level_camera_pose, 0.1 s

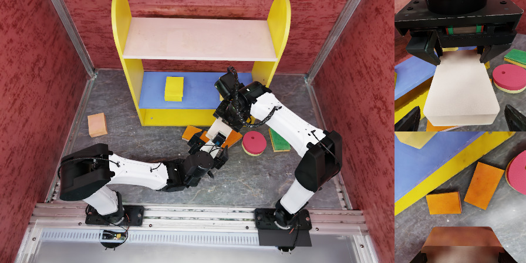R 121 728 494, -12 95 30, 83 26 -50, 57. L 74 731 417, 44 23 87, 81 31 -49, 91. Camera 923, 2 85 53, 100 -2 0
R530682374488595530583526450057 L519683354544523587581531451091

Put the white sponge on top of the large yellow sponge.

R530682374488595530583526450047 L522680357546522586581528449091
